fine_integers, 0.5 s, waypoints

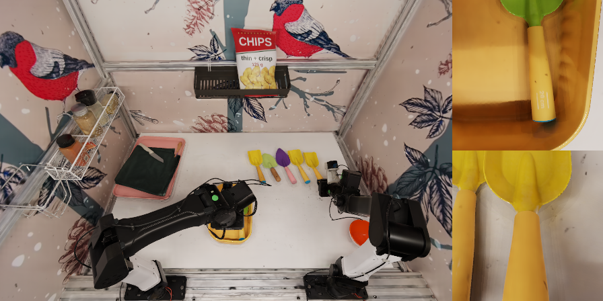R 394 -361 51, 78 6 -62, 7 -100 -2, 24. L 169 45 155, 22 -19 -96, -6 -98 18, 32. Camera -130 61 874, 65 0 -76, 0 -100 -1
39425,-36144,5100,-27844,-853,-13546,2441,16932,4506,15481,29382,-532,3312,3219

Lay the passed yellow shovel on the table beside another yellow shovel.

42567,-38021,1684,-26796,-1996,-14598,0,16985,4501,15494,29380,-555,3357,3292
